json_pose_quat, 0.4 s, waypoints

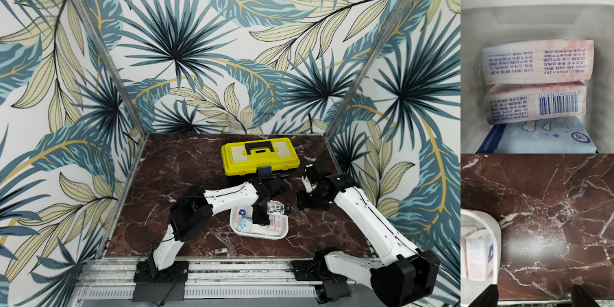R 206 -263 154, 16 -1 -99, -1 -100 0, 60. L 196 -100 65, -4 -23 -97, -99 16 0, 62. Camera -109 59 880, 63 -2 -78, -1 -100 2
{"right": {"position": [0.206, -0.263, 0.154], "rotation": [0.002, 0.997, -0.007, 0.078], "gripper": 0.060}, "left": {"position": [0.196, -0.100, 0.065], "rotation": [0.091, 0.645, -0.755, 0.078], "gripper": 0.062}}

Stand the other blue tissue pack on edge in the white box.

{"right": {"rotation": [0.002, 0.997, -0.006, 0.078]}, "left": {"position": [0.194, -0.101, 0.042], "rotation": [0.090, 0.652, -0.749, 0.073], "gripper": 0.054}}
